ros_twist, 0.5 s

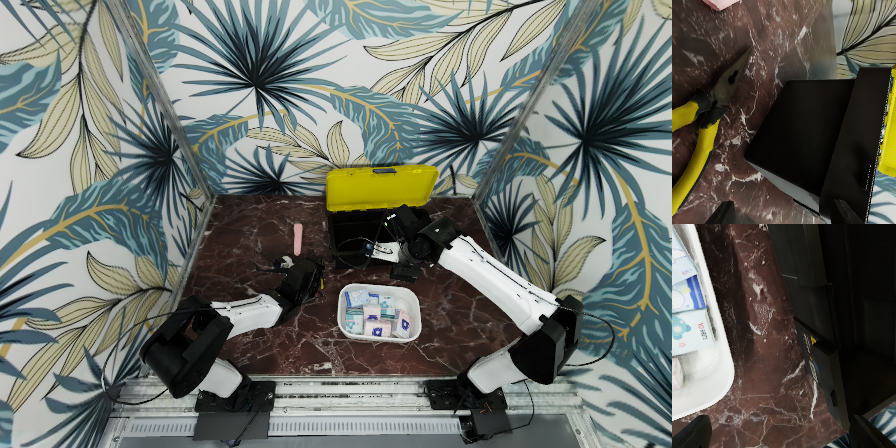R 301 -139 207, 39 -2 -92, 90 -20 38, 78. L 339 97 101, 79 -32 -52, 44 -28 85, 53. Camera -109 59 880, 63 -2 -78, -1 -100 2

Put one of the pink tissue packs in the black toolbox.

right_twist: {linear: {x: -0.143, y: -0.011, z: -0.148}, angular: {x: 0.07, y: 0.52, z: -0.12}}
right_gripper: {position: 0.078}
left_twist: {linear: {x: 0.151, y: 0.223, z: -0.021}, angular: {x: 0.67, y: 0.24, z: -0.23}}
left_gripper: {position: 0.052}
